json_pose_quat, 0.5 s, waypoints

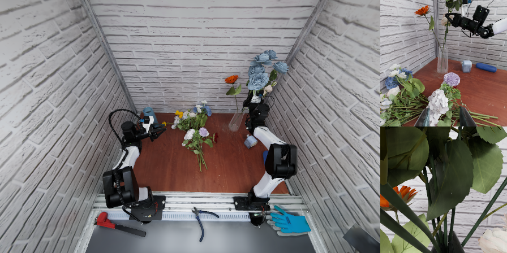R 551 -312 399, 95 -1 32, -3 -100 6, 3. L 339 219 295, 41 -91 0, -91 -41 2, 29. Camera -131 64 894, 63 0 -78, 1 -100 1
{"right": {"position": [0.551, -0.312, 0.399], "rotation": [0.031, 0.582, 0.017, 0.813], "gripper": 0.003}, "left": {"position": [0.339, 0.219, 0.295], "rotation": [0.390, 0.600, -0.377, 0.588], "gripper": 0.029}}

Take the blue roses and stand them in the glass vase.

{"right": {"position": [0.562, -0.313, 0.306], "rotation": [-0.014, 0.611, 0.055, 0.789], "gripper": 0.000}, "left": {"rotation": [0.389, 0.599, -0.377, 0.589], "gripper": 0.030}}
